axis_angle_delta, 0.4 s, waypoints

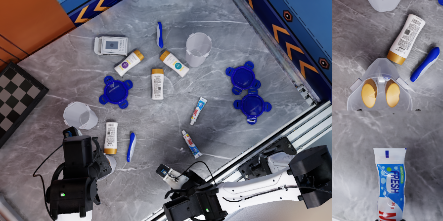R 118 -16 65, 35 16 -92, 34 -94 -3, 14. L 309 146 189, 24 -6 -97, -14 -99 3, 45. Camera 216 -34 1023, 12 -8 -99, -56 -83 0

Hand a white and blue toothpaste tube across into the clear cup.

right position: 2.2 -1.9 6.8; rotation: 0.40 -0.56 0.73 29.9; gripper: 1.4
left position: -5.8 -6.1 4.4; rotation: -0.83 0.38 -0.42 29.4; gripper: 4.6
